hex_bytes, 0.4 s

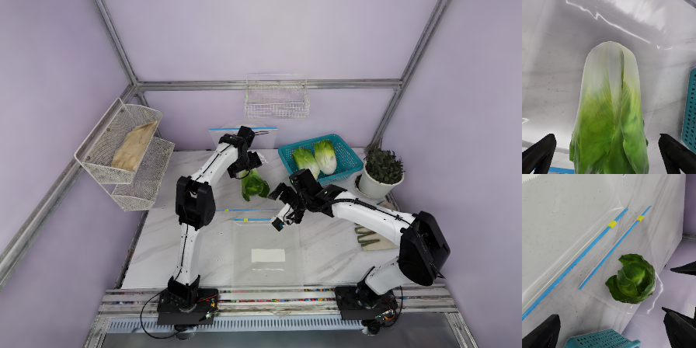R 62 716 450, -56 75 35, -63 -66 41, 93. L -73 732 642, 7 94 35, 92 -20 35, 94. Camera 874, -1 76 65, 100 1 0

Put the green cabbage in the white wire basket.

80080080080080080000585484483A8167FF847008
